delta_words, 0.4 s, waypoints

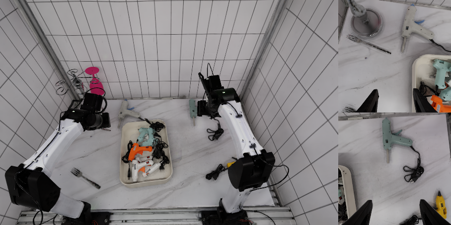R 182 632 539, 3 88 48, 100 0 -6, 69. L -327 677 513, -10 83 55, 98 0 18, 51. Camera 891, 0 76 65, 100 1 0

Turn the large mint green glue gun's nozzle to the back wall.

done
